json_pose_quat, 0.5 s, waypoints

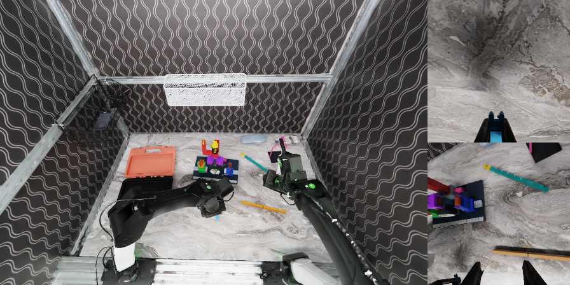R 292 -244 217, 60 15 -79, -20 -93 -32, 42. L 220 -24 53, 8 -14 -99, 25 -96 15, 13. Camera -82 -44 870, 66 4 -75, 3 -100 -3
{"right": {"position": [0.292, -0.244, 0.217], "rotation": [0.127, -0.934, 0.145, -0.299], "gripper": 0.042}, "left": {"position": [0.220, -0.024, 0.053], "rotation": [0.074, 0.989, 0.127, 0.033], "gripper": 0.013}}

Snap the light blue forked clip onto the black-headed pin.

{"right": {"position": [0.283, -0.174, 0.222], "rotation": [0.210, -0.891, 0.016, -0.402]}, "left": {"position": [0.247, -0.020, 0.106], "rotation": [0.265, 0.940, 0.195, 0.087], "gripper": 0.000}}
